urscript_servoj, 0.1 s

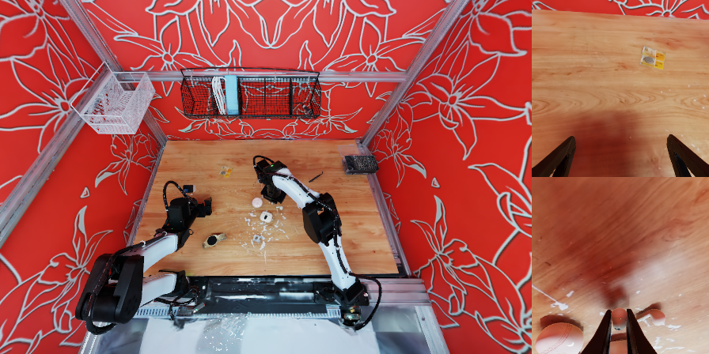R joints 36 137 117 -72 1 62, 364 -45 21, -3 -4 -100, -44 -90 5, 14. L joints -1 78 19 25 -1 -5, 340 291 56, 83 -3 -55, 1 -100 7, 95. Camera -3 -15 850, 51 1 -86, 4 -100 1
servoj([0.6253, 2.3941, 2.0393, -1.2595, 0.0231, 1.0805]) # right
rq_move(217) # right
servoj([-0.0226, 1.3588, 0.3253, 0.4400, -0.0093, -0.0788]) # left
rq_move(0) # left

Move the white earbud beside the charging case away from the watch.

servoj([0.6367, 2.3891, 2.0296, -1.2070, 0.0105, 1.0753]) # right
rq_move(255) # right
